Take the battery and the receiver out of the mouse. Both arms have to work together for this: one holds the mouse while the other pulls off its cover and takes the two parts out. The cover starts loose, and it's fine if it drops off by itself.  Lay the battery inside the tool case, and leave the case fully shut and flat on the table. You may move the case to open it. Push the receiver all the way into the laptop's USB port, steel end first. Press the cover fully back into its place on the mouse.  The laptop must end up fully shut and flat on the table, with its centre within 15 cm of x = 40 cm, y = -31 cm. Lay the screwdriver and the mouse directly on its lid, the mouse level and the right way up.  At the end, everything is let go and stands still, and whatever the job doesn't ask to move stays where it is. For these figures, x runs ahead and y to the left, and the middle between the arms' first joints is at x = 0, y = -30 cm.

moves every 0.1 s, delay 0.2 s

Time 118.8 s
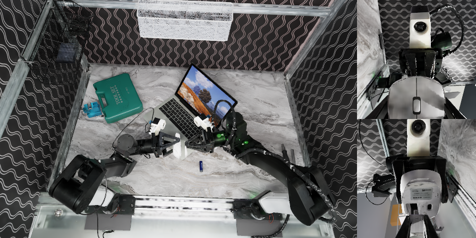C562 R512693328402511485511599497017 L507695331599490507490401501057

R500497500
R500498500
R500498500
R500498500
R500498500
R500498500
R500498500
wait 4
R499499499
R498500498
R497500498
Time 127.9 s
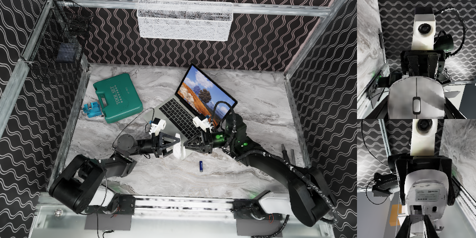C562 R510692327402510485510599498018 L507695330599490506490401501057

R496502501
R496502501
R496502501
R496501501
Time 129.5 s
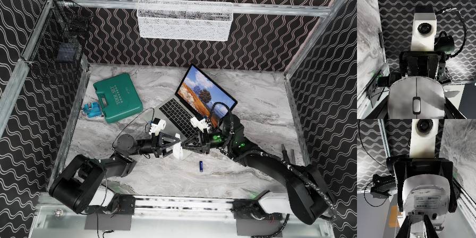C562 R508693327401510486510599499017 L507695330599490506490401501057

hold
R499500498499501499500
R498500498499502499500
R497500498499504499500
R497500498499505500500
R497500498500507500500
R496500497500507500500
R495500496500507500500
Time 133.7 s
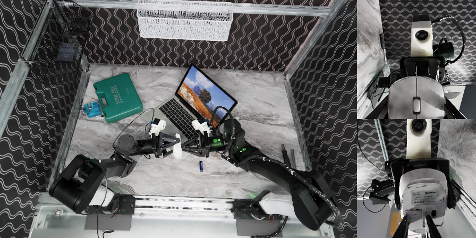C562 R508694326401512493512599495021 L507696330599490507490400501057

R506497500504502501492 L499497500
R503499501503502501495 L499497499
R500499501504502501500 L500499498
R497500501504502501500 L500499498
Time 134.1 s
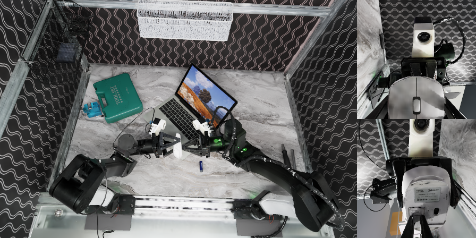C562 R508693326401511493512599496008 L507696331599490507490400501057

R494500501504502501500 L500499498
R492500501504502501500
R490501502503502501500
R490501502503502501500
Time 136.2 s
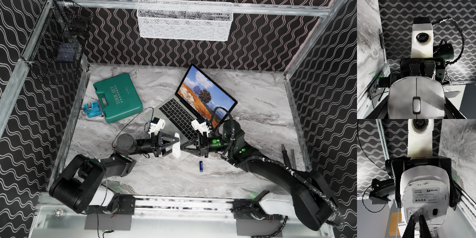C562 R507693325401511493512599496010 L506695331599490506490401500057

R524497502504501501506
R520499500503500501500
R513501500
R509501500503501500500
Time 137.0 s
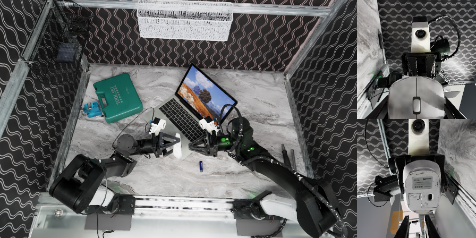C562 R515692326401511492512599495020 L507695330599489506489401500057

R505497502504502501500
R503499501503501501500
hold
hold
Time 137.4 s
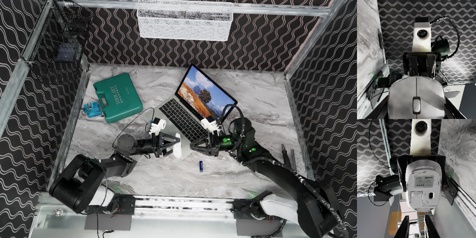C562 R516691326401511493511599498020 L507695330599489506489401500057

hold
R500499502
hold
hold
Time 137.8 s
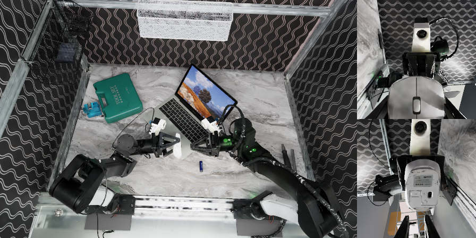C562 R517692326401511494511599498020 L507695330599489506489401500057

hold
hold
hold
R507511505504497491500
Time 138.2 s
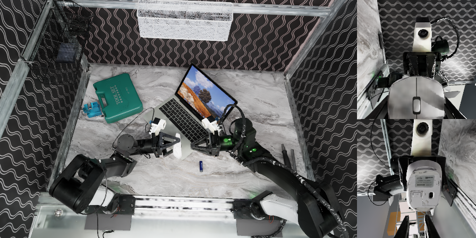C562 R517691326401510494511599499020 L507695330599489506489401500057

R515521509508494483500
R526533515513490471500
R535545512516485462500
R542561506516482455500 L496504506501501510490
R550571504517480448500 L491509513501502521490
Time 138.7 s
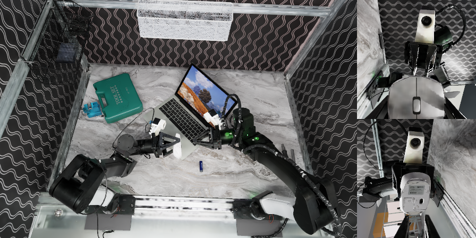C562 R520694333403524494523597510020 L507695330599490506490401501057

R555575502519478444500 L484512522503503535490
R557573498519477443500 L480519526502505545490
R556569496518478445505 L475538525497506556490
R553564502518479447505 L468547524495506566490
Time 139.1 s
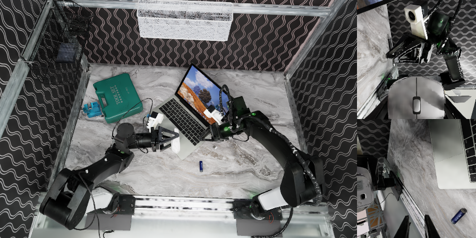C562 R530711341423563491558575532020 L505693336600504508504400495057

R547557508518481451506 L461549526495507574490
R545552512518483454500 L455550526496508580490
R539542510515487461500 L451557527496510583490
R534535508512490467500 L449565525495511583490
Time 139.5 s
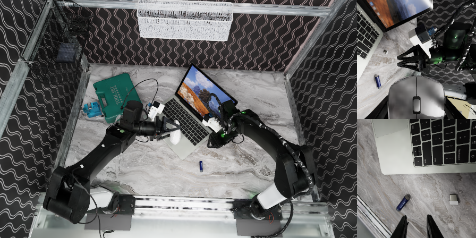C562 R541728342458590493575539553025 L504698345594531509532405495057

R525521505508494478500 L453575525494511578490
R518510502504497485500 L457579523493510568490
R512504499501499491500 L461575522494507557490
R509503496499499493500 L468564531497505550490
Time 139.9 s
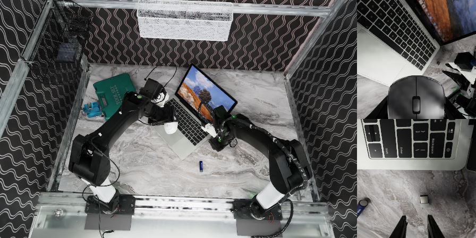C562 R549739345488599504576506565027 L498714362550586507587451491057

R507503494498500494500 L477547526501504535490
R506503493498500495500 L482536516501503522490
R505502492497500496500 L484525503501502512490
R504502492497500497500 L489523501500501507490
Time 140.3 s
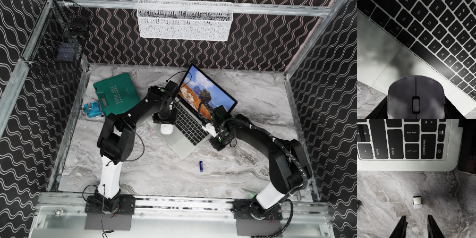C562 R550739347492599506575502566027 L493735371510600503599491486057

R504501494497500498500 L492523499499501505490
R502501496 L494520499499501504490
R501500498 L494521493496501505490
L493522487493501505490
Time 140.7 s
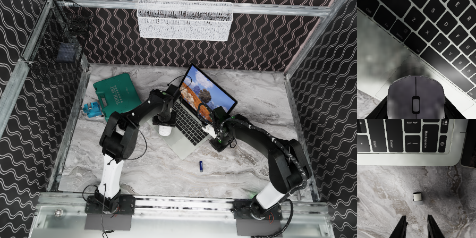C562 R551740345494600504575501566027 L491741372504600505599496486057

L491528479489501506490
L489533472485501507490
L488538466482501507490
L486545459479502508490
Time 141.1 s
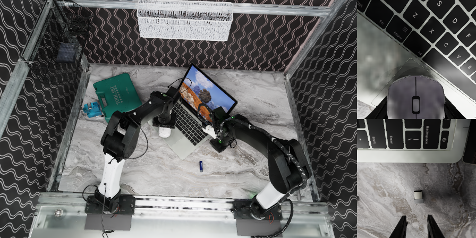C562 R552740345495600503575502566027 L491744372504600503599497486057

L485548456478502509490
L484552453476502510490
L485550454477502509490
L485549455477502509490
L485549455477502509490
L485549455477502509490
L485549455477502509490
L485549455477502509490
L485549455477502509490
L485549455477502509490
R500507502499497498500 L485549455477502509490
R500514502497494496500 L485549455477502509490
R501519503497493495500 L485549455477502509490
R500518504497492496500 L485549455477502509490
R499513505500494498500 L485549455477502509490
R497510505501496500500 L485549455477502509490
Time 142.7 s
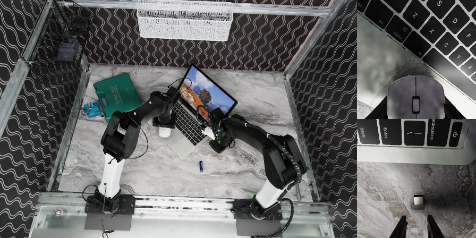C562 R552745344499600498573502568027 L491744372503600503599497486057

R497506505502497500500 L485549455477502509490
R498504503 L485549455477502509490
R500503501 L485549455477502509490
R500502500 L485549455477502509490
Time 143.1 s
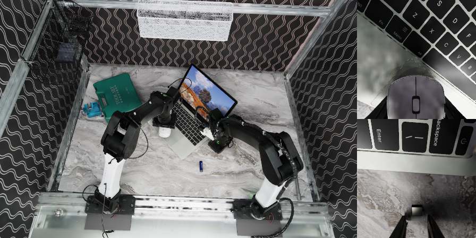C562 R552747345499600498571502570027 L491744372503600503599497486057

R500502499 L485549455477502509490
R500503499 L485549455477502509490
R500502499499499500473 L485549455477502509490
R500502499499499500473 L485549455477502509490
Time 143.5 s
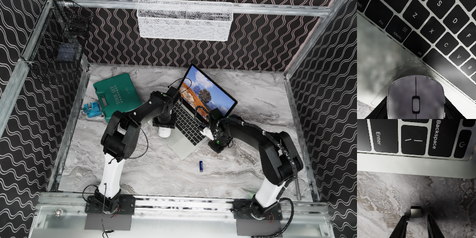C562 R552747346499600499570501571027 L491744372503600503599497486057

R500501499500500500488 L485549455477502509490
R500501499500500500488 L485549455477502509490
R500501499500500500488 L485549455477502509490
L485549455477502509490
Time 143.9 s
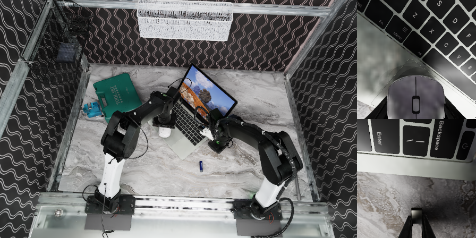C562 R552748346500600499569501572013 L491744372503600503599497486057

L485549455477502509490
L485549455477502509490
L485549455477502509490
L485549455477502509490
L485549455477502509490
L485549455477502509490
L485549455477502509490
R500500500498500498490 L485549455477502509490
R499499501497499497490 L485549455477502509490
R498498502495498494490 L485549455477502509490
R497497503493498493490 L485549455477502509490
R496496504493498492490 L485549455477502509490
R496495504493497491490 L485549455477501509490
R495496505495498493490 L485549455477502509490
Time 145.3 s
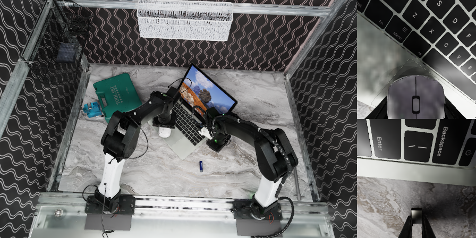C562 R551747346505600495568501573013 L491744372503600503599497486057

R494497507496499496490 L485549455477502509490
R494497508498500498490 L485549455477501509490
R492498510 L485549455477502509490
R490498511 L485549455477502509490
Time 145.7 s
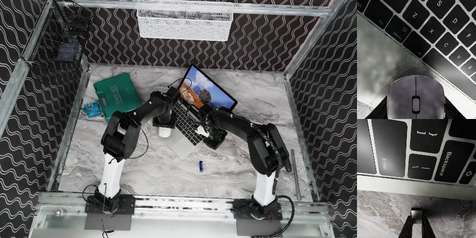C562 R549747348511599490566500575013 L491744372503600503599497485057

R489498512 L485549455477502509490
R491498510 L485549455477501509490
R493498509 L485549455477501509490
R495498506 L485549455477502509490
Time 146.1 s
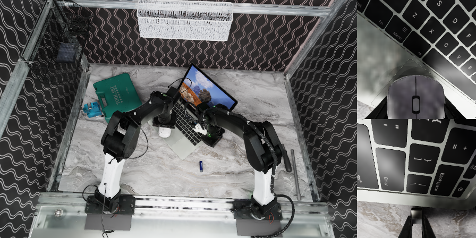C562 R547747351512599489566500575013 L491744372503600503599497485057

R496498505 L485549455477501509490
R497499504 L485549455477502509490
R497499503 L485549455477501509490
R497499503 L485549455477501509490
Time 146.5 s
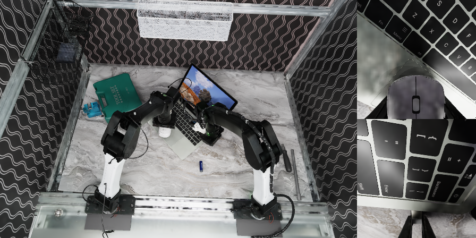C562 R546747352512599489565500576013 L491744372503600503599497485057

R498499503 L485549455477501509490
R498499502 L485549455477502509490
R499499501 L485549455477502509490
L485549455477501509490
